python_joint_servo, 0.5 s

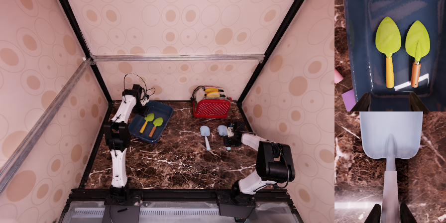R joints -3 93 46 -23 -1 -8, 324 -348 34, 34 -2 -94, -2 -100 2, 25. L joints -6 127 124 -73 5 18, 479 239 156, 22 -10 -97, -41 -91 0, 48. Camera -120 67 905, 64 0 -77, 0 -100 0
right.servo_j([-0.053, 1.618, 0.803, -0.405, -0.024, -0.133])
right.gripper.move(0.025)
left.servo_j([-0.104, 2.209, 2.162, -1.278, 0.079, 0.306])
left.gripper.move(0.048)

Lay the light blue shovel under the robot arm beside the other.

right.servo_j([-0.057, 1.614, 0.796, -0.410, -0.043, -0.144])
right.gripper.move(0.048)
